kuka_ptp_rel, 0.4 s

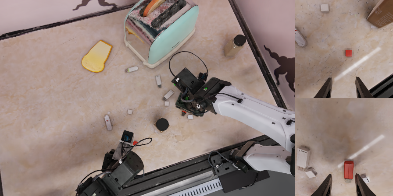R joints 27 92 51 -45 0 68, 243 -184 34, 7 4 -100, -67 -74 -7, 40. L joints -63 71 38 -35 -8 -28, 139 82 71, 31 -26 -92, -57 -82 4, 37. Camera 164 7 750, 21 -8 -97, -30 -95 1

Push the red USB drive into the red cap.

R: PTP_REL {A1 -0.31, A2 2.62, A3 -0.23, A4 0.31, A5 -0.02, A6 0.08}
R: GRIP(40.1)
L: GRIP(38.3)
